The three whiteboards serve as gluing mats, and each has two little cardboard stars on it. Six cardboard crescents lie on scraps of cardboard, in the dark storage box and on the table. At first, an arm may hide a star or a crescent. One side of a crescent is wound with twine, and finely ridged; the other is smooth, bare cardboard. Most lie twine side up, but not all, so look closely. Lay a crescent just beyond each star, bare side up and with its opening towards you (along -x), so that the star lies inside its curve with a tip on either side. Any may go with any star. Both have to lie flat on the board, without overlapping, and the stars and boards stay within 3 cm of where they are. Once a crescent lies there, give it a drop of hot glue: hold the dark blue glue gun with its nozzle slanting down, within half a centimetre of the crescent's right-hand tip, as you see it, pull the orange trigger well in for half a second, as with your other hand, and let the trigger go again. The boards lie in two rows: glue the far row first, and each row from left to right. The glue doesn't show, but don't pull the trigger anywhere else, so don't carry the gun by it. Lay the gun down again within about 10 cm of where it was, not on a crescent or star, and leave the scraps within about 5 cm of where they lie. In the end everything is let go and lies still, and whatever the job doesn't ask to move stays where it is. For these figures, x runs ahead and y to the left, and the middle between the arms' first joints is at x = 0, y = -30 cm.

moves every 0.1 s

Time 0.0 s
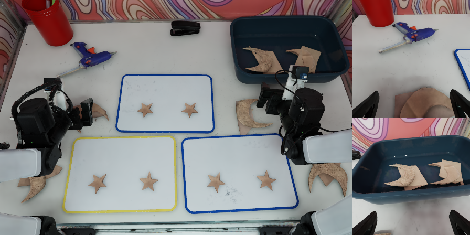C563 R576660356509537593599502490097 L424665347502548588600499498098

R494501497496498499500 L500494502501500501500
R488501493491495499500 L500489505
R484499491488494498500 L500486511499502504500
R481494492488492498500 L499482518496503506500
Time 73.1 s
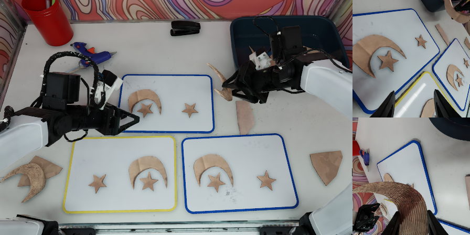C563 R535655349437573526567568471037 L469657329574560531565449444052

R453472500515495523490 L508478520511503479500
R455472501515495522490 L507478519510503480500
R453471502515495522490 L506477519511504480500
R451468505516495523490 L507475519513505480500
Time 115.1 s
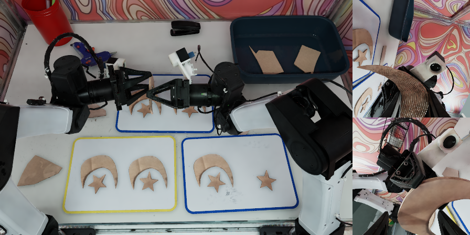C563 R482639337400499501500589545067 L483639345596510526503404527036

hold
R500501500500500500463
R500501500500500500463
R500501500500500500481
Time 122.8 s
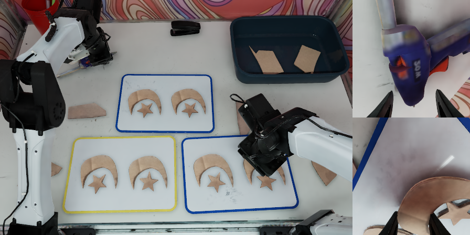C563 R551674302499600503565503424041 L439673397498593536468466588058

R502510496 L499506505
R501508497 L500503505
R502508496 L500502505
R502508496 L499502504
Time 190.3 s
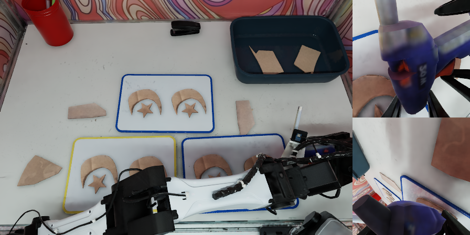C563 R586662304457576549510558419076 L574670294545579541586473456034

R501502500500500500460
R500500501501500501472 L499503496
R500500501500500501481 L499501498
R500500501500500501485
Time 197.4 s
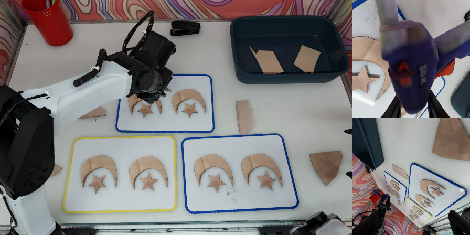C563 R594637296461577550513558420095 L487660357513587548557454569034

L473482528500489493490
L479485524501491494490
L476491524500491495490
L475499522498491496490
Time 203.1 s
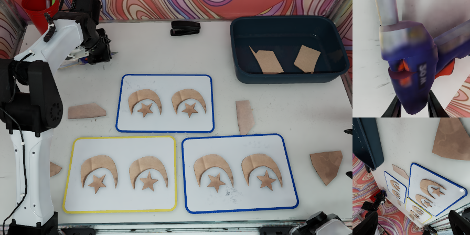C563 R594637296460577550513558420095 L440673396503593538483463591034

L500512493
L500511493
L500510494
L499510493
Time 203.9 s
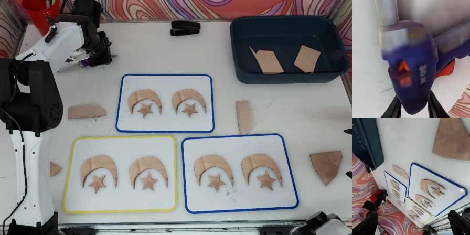C563 R594637296460577550513558420095 L440675395502593537483464592034

L500503497
L500503497
L500503497
L500502497
L500502496
L500502497
L500502497
L500502497
L500502497
L500502497499500500516
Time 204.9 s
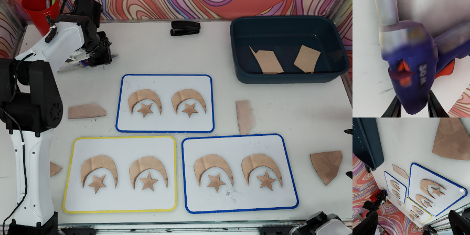C563 R594637296460577550513558420095 L440675396502593537483464592034

L500501498499500500516
L500500498499500500525
L500501494498500500512
L500497490497500500506
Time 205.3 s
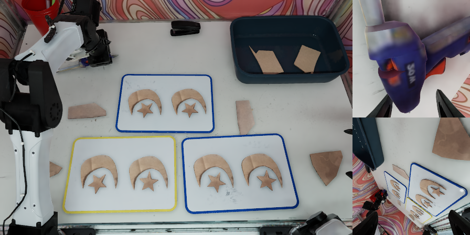C563 R594637296460577550513558420095 L440674397502592540482461590059

L499494487496500501500
L499483483496500501500
L499472481496500500500
L500454478
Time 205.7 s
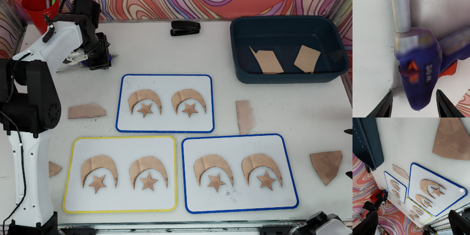C563 R594637296460577550513558420095 L439674392502594533483468593059

L501435481
L501419484505500500500
L501413486508500499500
L502430495508500499500
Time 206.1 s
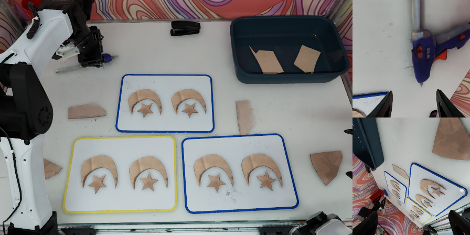C563 R594637296460577550513558420095 L439662385501596529483472594059

L503450500508500499500
L503468504507500500500
L503476505506500500500
L503476507507500499500
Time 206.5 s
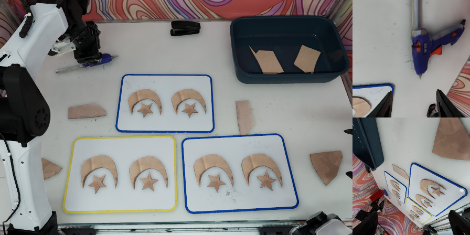C563 R594637296460577550513558420095 L439656383501596529483472594059

L503475509508500499500
L502475509508499499500
L502477509508499499500
L501482507507499500500
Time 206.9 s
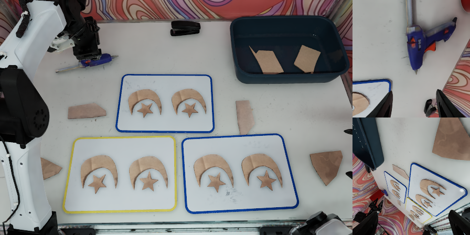C563 R594637296460577550513558420095 L439652384502595532483469593059

L501490505504500500500
L500499503
L498505501
L498506501
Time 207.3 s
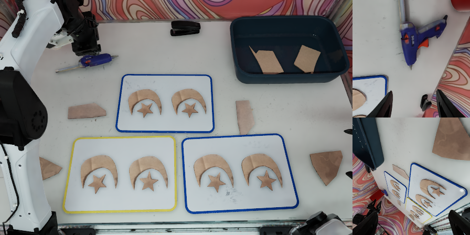C563 R594637296460577550513558420095 L440648386502593537483464592059

L498506500
L498506500
L498506500
L499506500
L499506500
L499506500
L500506500
L500506500
L500505500
L500503500
hold
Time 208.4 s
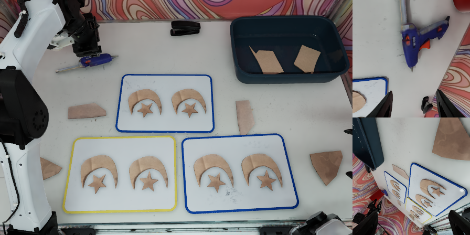C563 R594637296460577550513558420095 L440649386502593536483465592059

hold
hold
hold
hold
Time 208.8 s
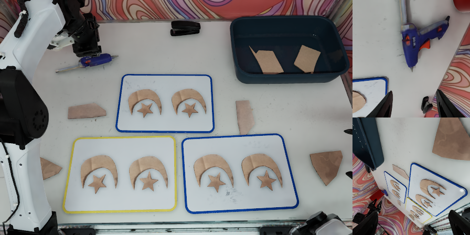C563 R594637296460577550513559420095 L440649386502593536483465592059

hold
hold
hold
hold
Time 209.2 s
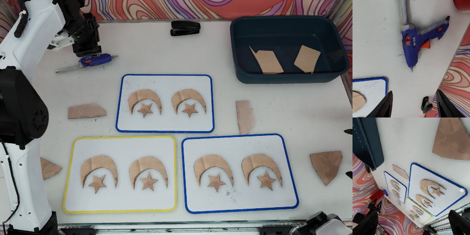C563 R594637296460577550513559420095 L440649386502593536483465592059

done
